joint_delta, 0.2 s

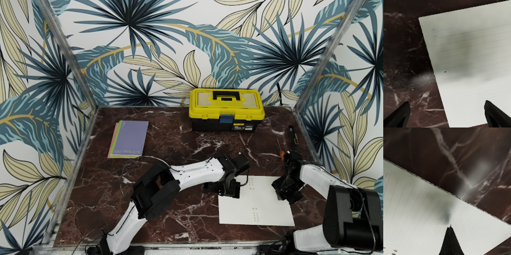R joints -8 83 40 -48 0 55, 205 -331 26, -2 1 -100, -88 -47 2, 0. L joints -60 127 100 -57 2 -49, 222 -88 38, 2 -11 -99, -21 -97 10, 94. Camera -116 48 897, 62 -2 -78, -1 -100 1

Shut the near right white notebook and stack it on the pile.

R497516479547495482500 L496517508512546481501
